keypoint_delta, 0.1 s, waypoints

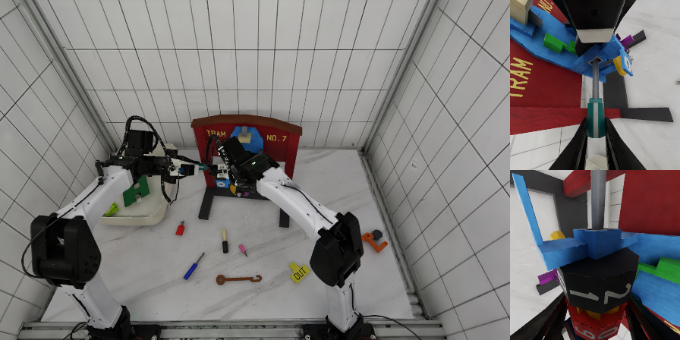R -14 651 544, 5 72 69, 7 -69 72, 70. L -194 655 567, 76 50 41, -8 70 -71, 22. Camera 880, 0 76 64, 100 0 0

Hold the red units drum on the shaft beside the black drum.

R499499501503472529498530469 L504498498501486517497517486
